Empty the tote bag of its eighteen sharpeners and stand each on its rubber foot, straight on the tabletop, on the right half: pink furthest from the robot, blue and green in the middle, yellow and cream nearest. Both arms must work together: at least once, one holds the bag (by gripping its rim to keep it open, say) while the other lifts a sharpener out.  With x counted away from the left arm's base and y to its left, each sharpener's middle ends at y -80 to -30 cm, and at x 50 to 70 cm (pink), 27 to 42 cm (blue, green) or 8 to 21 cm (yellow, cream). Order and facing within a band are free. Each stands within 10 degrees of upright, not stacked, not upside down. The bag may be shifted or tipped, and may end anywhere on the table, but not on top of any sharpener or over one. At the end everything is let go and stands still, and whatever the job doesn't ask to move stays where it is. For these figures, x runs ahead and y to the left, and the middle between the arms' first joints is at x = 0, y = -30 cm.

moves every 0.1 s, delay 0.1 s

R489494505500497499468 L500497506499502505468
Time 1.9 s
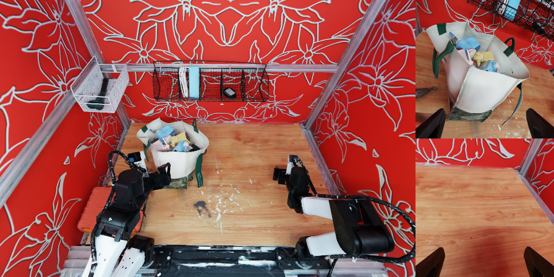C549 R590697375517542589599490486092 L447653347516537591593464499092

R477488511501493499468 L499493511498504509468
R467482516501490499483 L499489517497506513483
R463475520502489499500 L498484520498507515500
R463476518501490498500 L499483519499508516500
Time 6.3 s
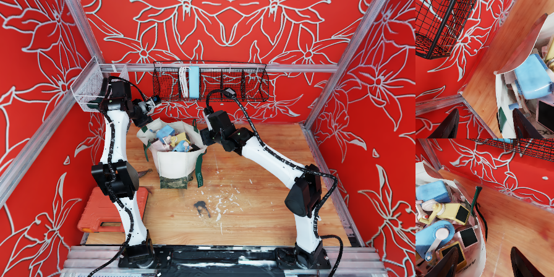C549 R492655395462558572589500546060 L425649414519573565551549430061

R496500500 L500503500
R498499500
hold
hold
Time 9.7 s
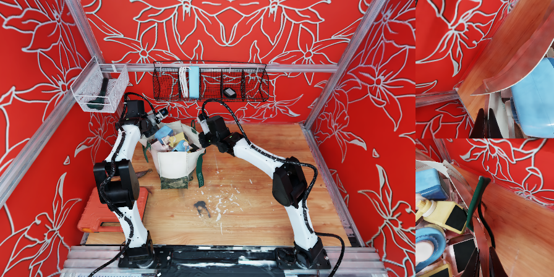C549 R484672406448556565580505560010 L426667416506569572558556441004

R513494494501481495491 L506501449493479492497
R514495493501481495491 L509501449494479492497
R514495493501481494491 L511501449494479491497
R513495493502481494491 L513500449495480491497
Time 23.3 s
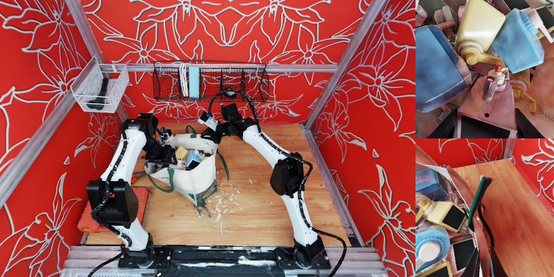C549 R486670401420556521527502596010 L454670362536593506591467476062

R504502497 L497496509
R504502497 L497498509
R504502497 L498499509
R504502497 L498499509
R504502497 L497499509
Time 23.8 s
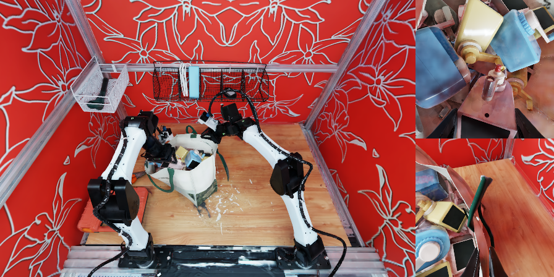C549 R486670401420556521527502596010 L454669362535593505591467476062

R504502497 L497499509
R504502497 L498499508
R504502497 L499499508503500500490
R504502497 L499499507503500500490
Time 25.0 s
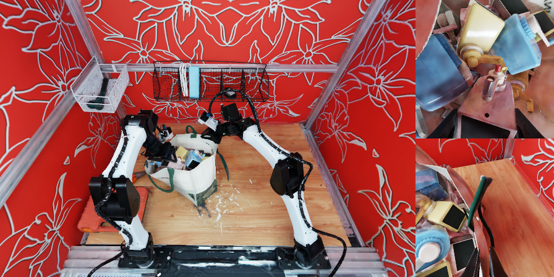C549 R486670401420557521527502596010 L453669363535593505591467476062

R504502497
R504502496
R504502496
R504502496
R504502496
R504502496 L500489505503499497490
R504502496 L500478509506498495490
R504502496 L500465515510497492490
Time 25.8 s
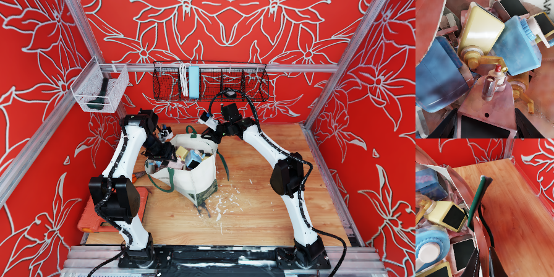C549 R486670401420557521527501596010 L453668364535593507591467476062

R504502496 L501456517512497489490
R504502496 L501466507506498490490
R504502496 L502470501502498490490
R504502496 L502472500500499489490
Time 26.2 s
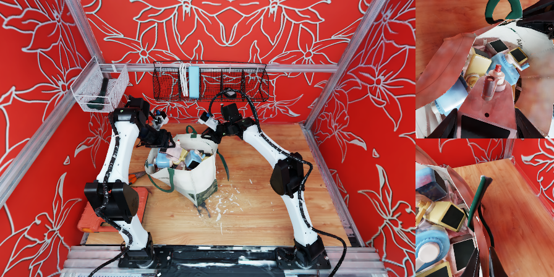C549 R486670401420557521527501596010 L452654374542586527589465472062

R504502496 L502476498499499490490
R504502496 L507476496498499487490
R504502496 L512477495496499485490
R504502496 L512486492493500487490
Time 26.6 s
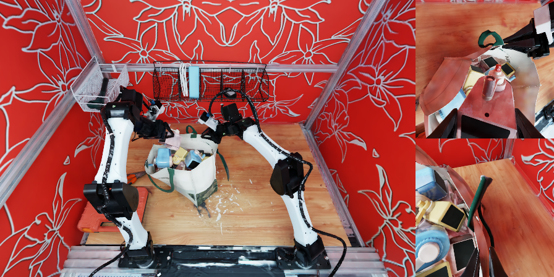C549 R486670401420557521527501596010 L453643379550579537586460468062

R504502496 L509496489491499490490
R504502496 L507505485489499493490
R504502496 L505507484489499495490
R504502496 L506508485489500495490
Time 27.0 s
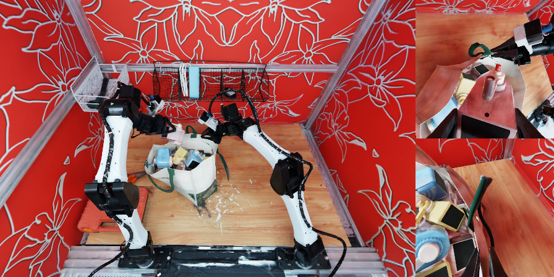C549 R486670401420557521527501596010 L455639380556574538583455467062

R504502496 L506508485489500495490
R504502496499499499540 L508509485488500495490
R504502496499499499540 L510509485488500494490
R503502496498499500539 L511509486488500493490
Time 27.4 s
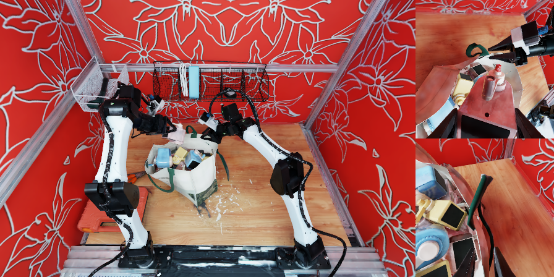C549 R487670402421557521526501597034 L456638380557573538582452467062

R497499495498500501512 L512510486488500493490
R499488493498500501506 L513510487488501493490
R504476494 L515508487488501492490
R511462494499502502528 L516507488489502492490
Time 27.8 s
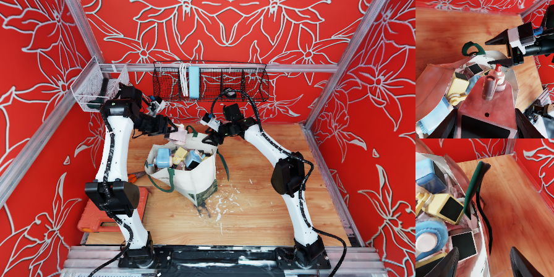C549 R489672401421559519525502597059 L458639380561571536580448469062

R516449496501503504528 L517508489488502491490
R516451498501504504514 L515509489489501492490
R518445499501507507500 L515509489488501492490
R517440500501510510500 L515509489488501493490
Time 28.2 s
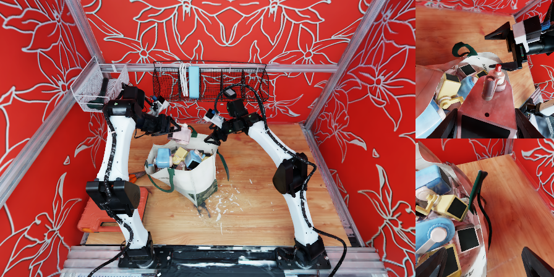C549 R493665401422559519527505596086 L461639380565568533576443469062

R516440500500512511500 L515506488489502493490
R517439499500514513500 L517506489489502492490
R517440500500516514500 L518507489488502491490
R516447500499516514500 L517508489488502491490
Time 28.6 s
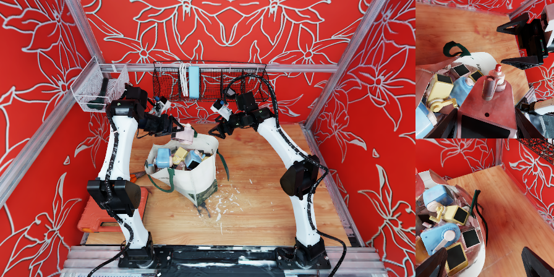C549 R499651400420554526536509593086 L465638379569566531573439469062

R516444499500517515500 L519508489487502491490
R517442498500519515500 L520508490487502491490
R516448499501518513500 L518507490488502492490
R517446496501520514500 L521507490487502490490
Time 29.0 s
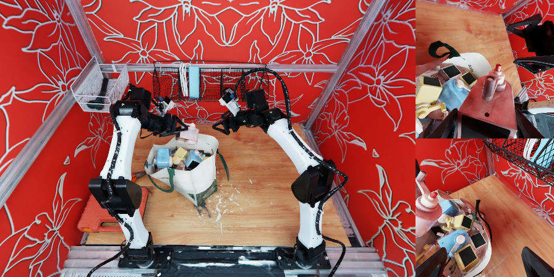C549 R504640397419547534547518587086 L469638379573562528568433470062

R520447492500521516500 L523506490486503489490
R517457494500518513500 L520507490487502491490
R517454491501520515500 L522505490487503490490
R518455489501522517500 L524505490486503489490
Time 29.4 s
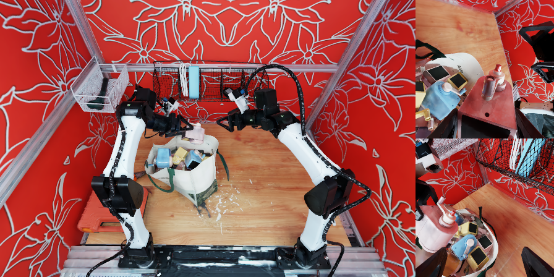C549 R509631392420540544557526578086 L475638379578557524562427471062

R520461482499524519500 L530504490485504487490
R521457479500525521500 L534504490484505486490
R518459477501524523500 L536505491483505486490
R517463477501524525500 L536504492483505486490
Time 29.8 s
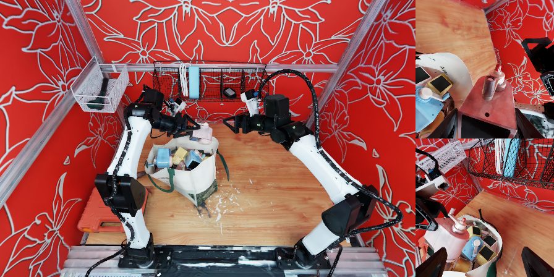C549 R516626384426535557567538564086 L483637379585550518553420473062

R517471480500524526500 L537503493483506485490
R517476481500524527500 L537503494483506485490
R517481482500523528500 L538504494483507485490
R518483483501523529500 L539506495482507485490
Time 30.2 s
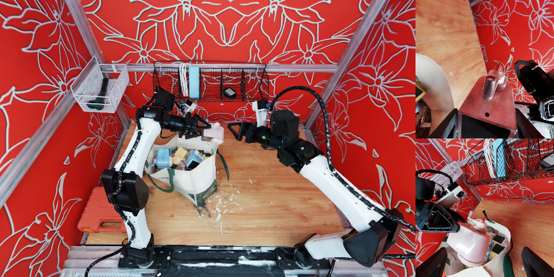C549 R520625374432526569569553549086 L495637378591540509541411478062

R518485484502522530500 L538507495482507486490
R518486485502521531500 L536508496483507486490
R517488486502520532500 L532508496484507487490
R517489486502520534500 L528508496485506488490
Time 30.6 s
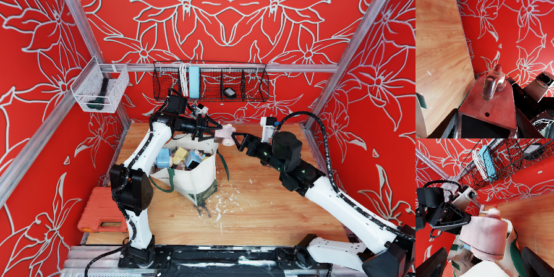C549 R523631366440518578565568535086 L506639378596528500527405486062

R515492486502519535500 L519505497488505492490
R515493487502518536500 L510503497491503495490
R514494488502516537500 L504500497494502498490
R514492488502515536500 L501503496494502499490
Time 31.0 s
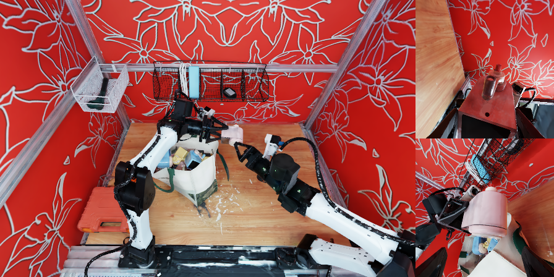C549 R525640359447509584552582524086 L512639378598519495518402490062

R513484492503512531500 L501506495493502500490
R511481493504511529500 L500507495493501501490
R511480494504510528500 L500507496494501501490
R508486492503508525500 L500507497495500501490
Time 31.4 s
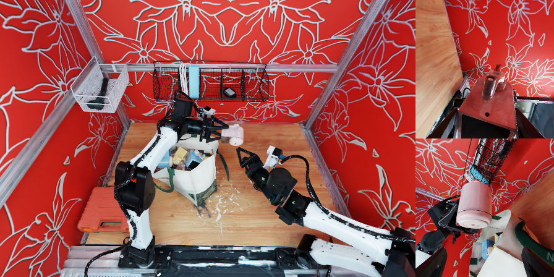C549 R525644356453501588536591519086 L512639378598518494517402492062

R508487494502507523500 L500506497496500501490
R508485497503506519500 L500505498497500501490
R507487497502506518500
R506491497502505516500
